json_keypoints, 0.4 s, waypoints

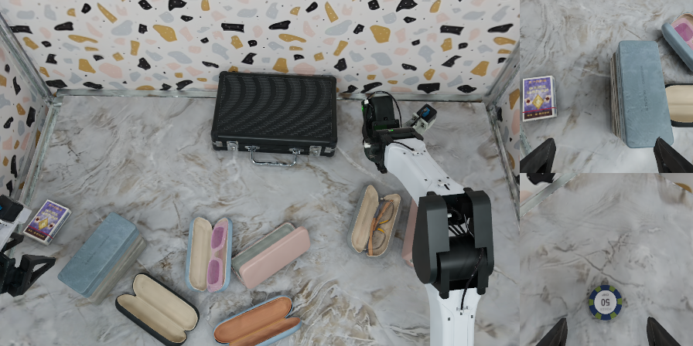R 555 -321 57, 44 -52 -73, -76 -65 1, 63. L 252 406 170, 52 -41 -75, -52 -85 10, 83. Camera -12 -9 933, 50 2 -87, 3 -100 0
{"right": {"points": [502.2, -258.0, 144.5, 586.3, -293.5, 56.2, 523.5, -347.9, 57.4]}, "left": {"points": [190.1, 454.9, 260.9, 225.3, 362.4, 175.6, 279.1, 450.1, 165.3]}}

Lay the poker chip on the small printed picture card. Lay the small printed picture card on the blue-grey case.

{"right": {"points": [502.3, -257.9, 144.4, 586.7, -293.3, 56.2, 523.1, -348.1, 57.3]}, "left": {"points": [339.2, 484.9, 231.8, 326.9, 424.5, 116.4, 366.3, 520.5, 108.9]}}
